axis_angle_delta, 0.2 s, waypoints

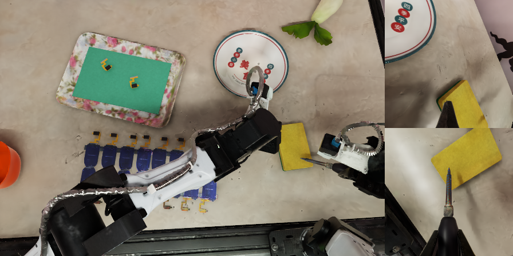R 149 -373 101, 11 19 -98, 87 -50 0, 23. L 275 -256 47, 38 -71 -59, -42 -70 58, 0. Camera 92 -29 750, 27 -4 -96, -11 -99 2

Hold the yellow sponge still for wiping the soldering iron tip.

right position: -0.2 0.6 0.5; rotation: 0.55 0.69 -0.47 0.5; gripper: 0.0
left position: 1.0 -0.1 3.0; rotation: -0.85 -0.45 0.27 3.8
